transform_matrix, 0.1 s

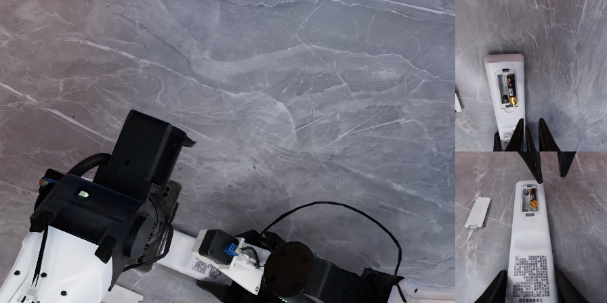R 247 -18 16, 51 63 -59, 76 -65 -4, 48. L 320 40 76, 20 -11 -97, 75 -62 23, 17. Camera 150 -3 768, 30 -10 -95, -32 -95 0
right matrix: 0.410 0.759 0.506 0.247 0.427 -0.650 0.629 -0.018 0.806 -0.042 -0.591 0.016; gripper: 0.048
left matrix: 0.632 0.748 0.204 0.320 0.774 -0.623 -0.111 0.040 0.044 0.228 -0.973 0.076; gripper: 0.017

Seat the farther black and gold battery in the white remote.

right gripper: 0.004
left matrix: 0.648 0.756 0.090 0.307 0.762 -0.645 -0.060 0.050 0.013 0.107 -0.994 0.070
